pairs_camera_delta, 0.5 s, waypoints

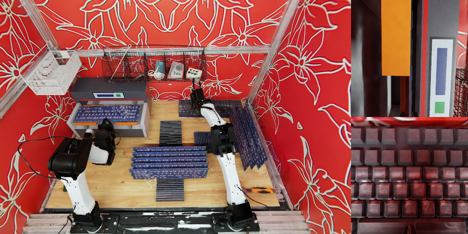R 148 -45 1126, 4 7 100, 100 -1 -4, 0. L -387 19 949, -34 -72 61, -2 -64 -77, 2. Camera 873, -2 -64 -76

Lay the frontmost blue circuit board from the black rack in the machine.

R: position x=+0 y=+1 z=-1 rotation rx=-0.1 ry=+0.3 rz=-0.2 | L: position x=+1 y=+5 z=+5 rotation rx=-1.6 ry=-0.1 rz=+0.9 grip=-2
